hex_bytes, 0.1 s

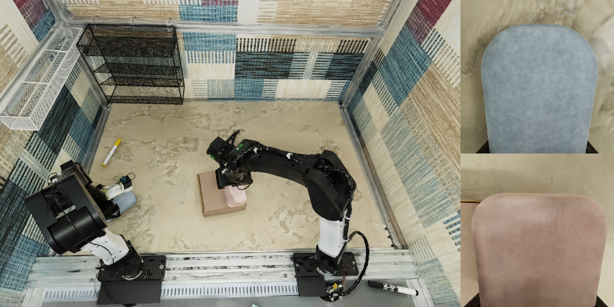R 28 806 431, -5 98 20, 98 1 21, 70. L -393 858 348, 15 98 9, 65 -3 -76, 62. Camera 882, 2 82 57, 100 -3 0

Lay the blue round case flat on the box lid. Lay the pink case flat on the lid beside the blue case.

80080080080080080054A8607D171B86D80F70471A
